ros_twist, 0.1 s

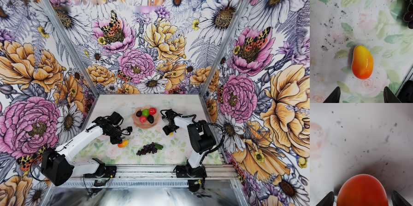R 298 -184 17, 13 8 -99, 54 -84 0, 77. L 187 188 118, 4 -15 -99, -95 -31 1, 61. Camera -131 -58 889, 65 0 -76, 0 -100 0

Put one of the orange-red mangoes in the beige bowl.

right_twist: {linear: {x: 0.000, y: 0.000, z: 0.000}, angular: {x: 0.00, y: 0.00, z: 0.00}}
right_gripper: {position: 0.074}
left_twist: {linear: {x: -0.003, y: 0.004, z: 0.000}, angular: {x: 0.01, y: 0.03, z: 0.01}}
left_gripper: {position: 0.061}
